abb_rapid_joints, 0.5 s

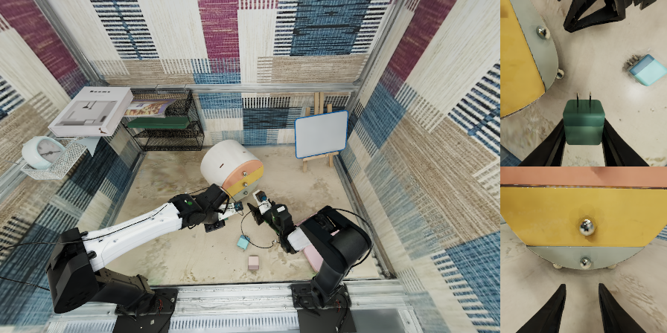R joints 31 100 21 65 -5 -2, 337 -81 78, 77 58 -27, 60 -80 0, 46. L joints -48 89 66 -45 -9 30, 259 59 111, 33 -17 -93, -92 -27 -28, 41. Camera -42 -62 800, 63 -1 -78, -3 -100 -1
T_ROB_R: MoveAbsJ [31.2,100.2,20.6,65.3,-4.8,-2.1], vmax, fine, tool0;
T_ROB_R: g_MoveTo 46.4;
T_ROB_L: MoveAbsJ [-47.6,89.0,66.0,-45.0,-8.7,30.0], vmax, fine, tool0;
T_ROB_L: g_MoveTo 40.9;

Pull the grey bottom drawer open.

T_ROB_R: MoveAbsJ [31.4,112.2,34.5,62.9,-5.1,-1.9], vmax, fine, tool0;
T_ROB_R: g_MoveTo 46.1;
T_ROB_L: g_MoveTo 29.1;
